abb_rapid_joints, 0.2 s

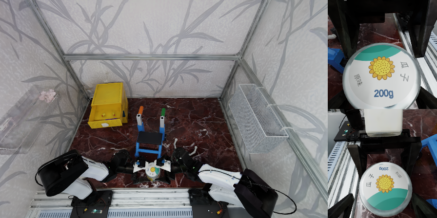R joints 48 64 15 9 -34 -23, 118 -38 85, 2 86 -52, 100 -4 -2, 90. L joints -46 88 11 44 39 23, 123 16 53, -3 -90 -43, -100 3 1, 91. Camera -119 -61 903, 63 -1 -77, -1 -100 1
T_ROB_R: MoveAbsJ [47.7,63.8,14.7,9.4,-34.3,-23.4], vmax, fine, tool0;
T_ROB_R: g_MoveTo 90.1;
T_ROB_L: MoveAbsJ [-46.0,88.4,11.0,43.8,39.4,22.9], vmax, fine, tool0;
T_ROB_L: g_MoveTo 90.7;

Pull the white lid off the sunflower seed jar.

T_ROB_R: MoveAbsJ [51.3,69.4,17.2,15.4,-31.0,-20.5], vmax, fine, tool0;
T_ROB_R: g_MoveTo 84.6;
T_ROB_L: MoveAbsJ [-49.7,93.9,13.3,49.3,36.1,20.3], vmax, fine, tool0;
T_ROB_L: g_MoveTo 84.5;
